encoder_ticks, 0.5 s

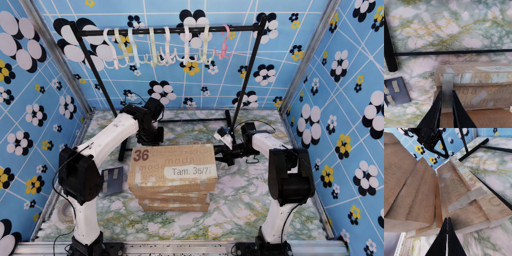R joints 4 107 69 -47 -66 -51, 333 -131 138, -1 91 -40, 84 -21 -50, 0. L joints -27 113 106 -68 -1 -28, 390 111 162, 23 -9 -97, 0 -100 9, 17. Camera -118 -51 879, 64 1 -77, 0 -100 -1
2089,3263,2836,1514,1293,1465,0,1740,3336,3249,1280,2032,1729,17

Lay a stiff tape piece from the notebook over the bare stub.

2090,3270,2837,1520,1327,1460,0,1742,3338,3213,1315,2035,1741,12
